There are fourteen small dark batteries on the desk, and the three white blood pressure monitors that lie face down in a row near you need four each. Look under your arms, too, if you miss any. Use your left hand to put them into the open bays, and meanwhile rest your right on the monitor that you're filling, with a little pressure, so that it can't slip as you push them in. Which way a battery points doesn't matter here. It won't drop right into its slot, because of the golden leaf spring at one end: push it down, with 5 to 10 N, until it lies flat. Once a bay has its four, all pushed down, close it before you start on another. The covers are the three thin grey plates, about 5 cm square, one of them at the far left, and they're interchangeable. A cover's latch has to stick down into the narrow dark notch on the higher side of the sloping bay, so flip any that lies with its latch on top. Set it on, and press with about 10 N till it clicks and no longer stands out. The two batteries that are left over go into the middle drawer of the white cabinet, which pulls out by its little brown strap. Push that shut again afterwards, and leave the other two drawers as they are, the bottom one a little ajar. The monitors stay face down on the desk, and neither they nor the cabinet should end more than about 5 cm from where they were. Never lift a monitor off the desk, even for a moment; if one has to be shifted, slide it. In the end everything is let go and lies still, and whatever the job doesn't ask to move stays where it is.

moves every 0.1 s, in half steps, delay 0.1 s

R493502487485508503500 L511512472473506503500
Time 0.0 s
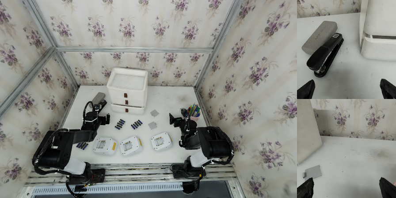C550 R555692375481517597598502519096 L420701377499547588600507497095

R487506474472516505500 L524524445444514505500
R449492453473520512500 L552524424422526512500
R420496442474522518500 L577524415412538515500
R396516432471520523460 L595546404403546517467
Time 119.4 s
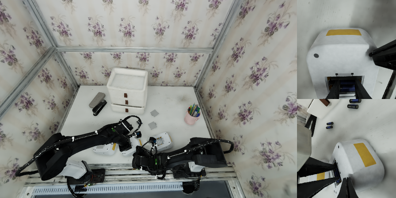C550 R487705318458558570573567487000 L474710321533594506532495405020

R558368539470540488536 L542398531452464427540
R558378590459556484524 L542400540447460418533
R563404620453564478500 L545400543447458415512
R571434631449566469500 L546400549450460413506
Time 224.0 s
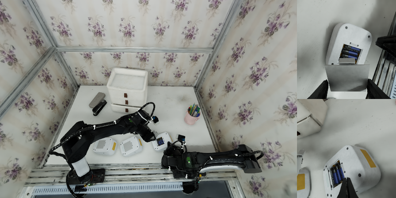C550 R537701323484553583591541491000 L513698330558581500544468416055

R506484506507504499500 L519550490537530553500
R505492503 L516548493533528548500
R503496502 L510546499523520536500
L506544501517516528500
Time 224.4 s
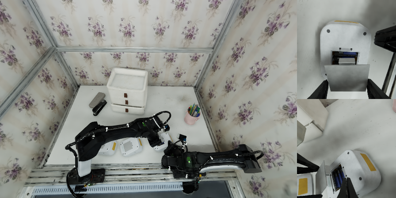C550 R537698324486550585590542490000 L520703326541591508531494405055

L496534507507508520500
L493522508504504514500
L494514506501500510500
L495512504500500509500
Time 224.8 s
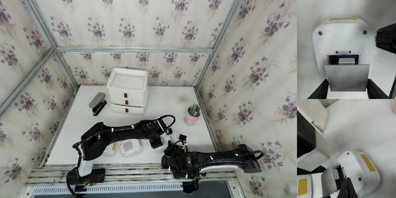C550 R537698324486550586590542490000 L521707326535593511526501403055

L495512504498498508500
L496510503496498507500
L499516502
L501520503498498503500
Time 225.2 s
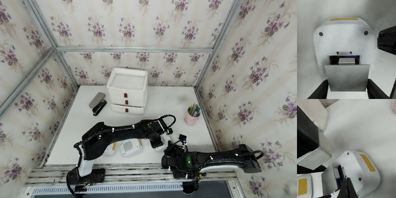C550 R537698324486550586590542490000 L521707326534594511526502403055

L501522503
L502520501
L503514502
L502514501
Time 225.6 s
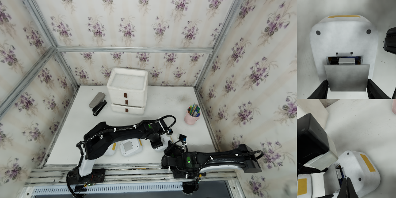C550 R537698324486550586591541491000 L521709327533594510526502403055

L500514500
L498514499
L498514499
L498512499
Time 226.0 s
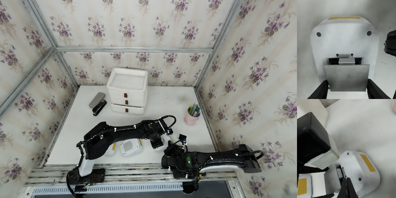C550 R537698324486550586591541491000 L521709327533594511526502403054

L497512498
L497510498
L498506499
hold
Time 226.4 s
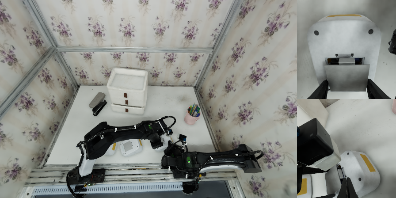C550 R537698324486550586591541491000 L521710327533594510526502403054

hold
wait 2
R497518496 L499500502495500502500
R496536495 L498500503490498501500
R497542496 L497500505492498502500
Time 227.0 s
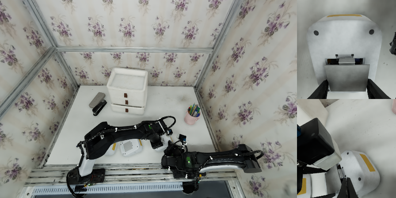C550 R537699324486550585591540491000 L521711327532594510527502404054

R501544498 L499496502493500501500
R502526501 L498494499
R500516500 L497494498
R502510501 L497494498
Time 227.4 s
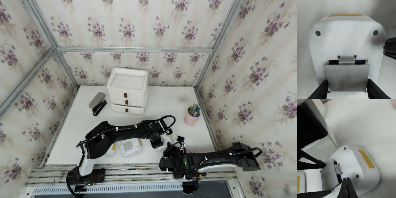C550 R537703324487551585592539491000 L521711327532594509527500404054

R504512500 L497494498
R507512499 L498494499
R509512500 L499496502
R507510499 L501496503
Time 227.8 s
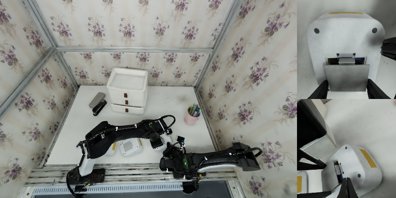C550 R536704324486551585591541491000 L520711327531595507527498404054

R503504502 L503498504
L503498502
L503498502
L503498502
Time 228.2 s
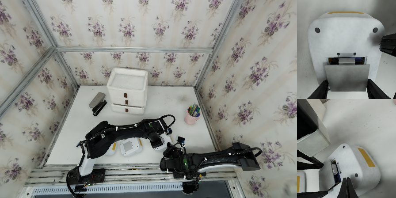C550 R537705324486551585591541490000 L520711327531595507527498404054

hold
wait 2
R496504503502500497500 L503500502504500497500
R489510503500502496500 L505502503508498498500
R491514504 L505504503508498498500
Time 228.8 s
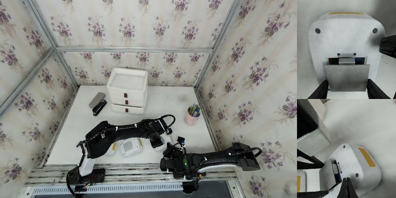C550 R536705324486551585591541490000 L521711327532595507527498404054

R494514503 L504508500505500498500
R495506502 L499510497
R497506501 L497514496
L497514494
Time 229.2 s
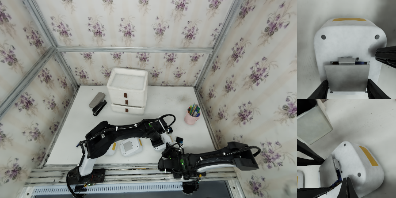C550 R535707324487550585591540490000 L522710329534594510528500404054

L495514493
L495516493
L494516494
L494512494
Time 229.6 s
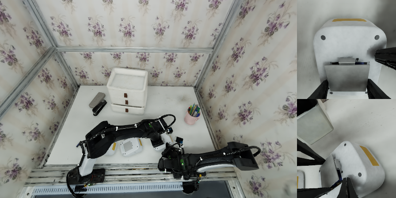C550 R535707324487550585591541490000 L522711328534594510528500404054

L497508498
L498504499
hold
hold
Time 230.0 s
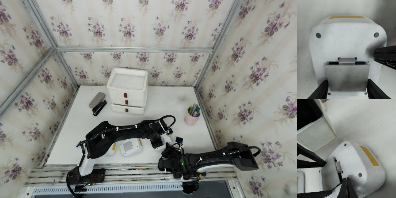C550 R535707324487550586591541490000 L522712328533594509527500404054

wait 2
L496486500502498501500
R503504499 L492470498
R503504499 L490474497
R501504498 L489478496
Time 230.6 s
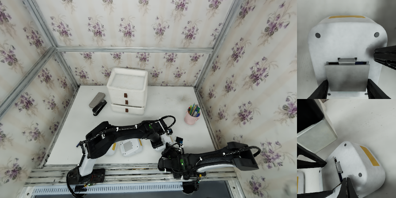C550 R535707324487550586591541490000 L522712328533594510527501404054

R503504499 L489478496
R503504499 L489478496
R503504499 L489478496
R503504499 L490478494
R503504499 L491484495
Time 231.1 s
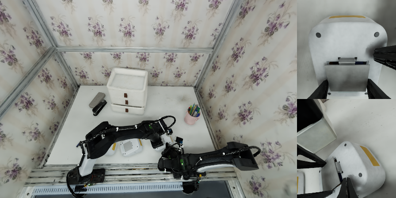C550 R535707324487550586591541490000 L521711328533594511527501404054

R503504499 L497490498
R503504499 L504496500
R503504499 L509500500
R503504499 L508500502
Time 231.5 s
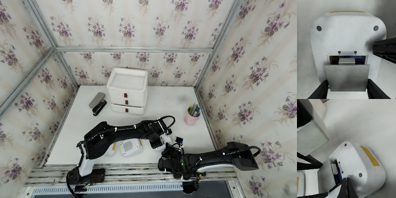C550 R535707324487550586590542490000 L520711327531594510528501404054

R503504499 L508500502
R503504499 L508500502
R503504499 L508500502
R503504499 L508500502
R503504499 L508500502
R503504499 L508500502
R503504499 L507500504
R503504499 L505500503
R503504499 L505500503
R503504499 L504500500
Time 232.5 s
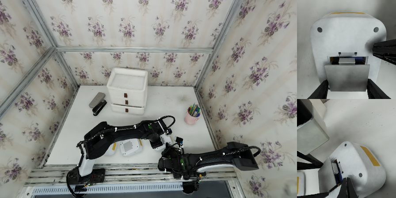C550 R535707324487550586590542490000 L520711327532594511528501404054

R503504499
R503504499
R503504499 L503502502
R503504499 L503504502
R503504499 L506506501
R503504499 L506508501
R503504499 L506510501
